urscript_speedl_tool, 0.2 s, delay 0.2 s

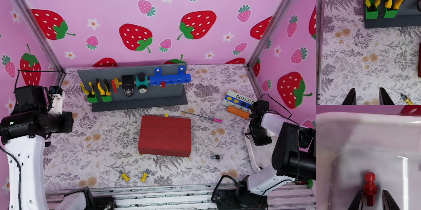R 495 847 360, 49 87 1, 5 -2 -100, 28. L -319 611 325, -3 87 49, 100 1 4, 30. Camera 874, 1 84 55, 100 -1 0

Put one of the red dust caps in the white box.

speedl(in_tool([0.048, 0.049, -0.123, -0.11, -0.13, -0.02]), a=5) # right
rq_move(177) # right
speedl(in_tool([0.000, 0.000, 0.000, 0.00, 0.00, 0.00]), a=5) # left
rq_move(173) # left
